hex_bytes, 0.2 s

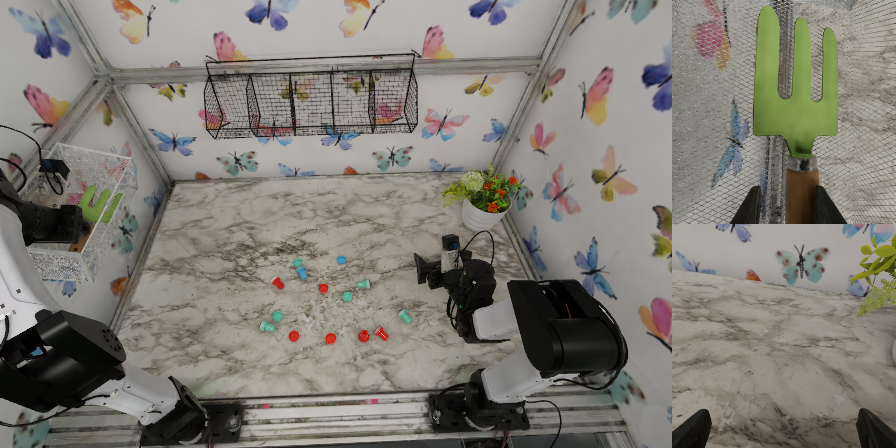R 251 717 464, -22 28 93, 97 -5 25, 93. L -524 497 385, -18 85 50, 98 16 8, 36. Camera 808, -1 78 62, 100 1 0

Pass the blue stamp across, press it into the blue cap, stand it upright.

8008008008008008000007FF7FA8008048078019AC
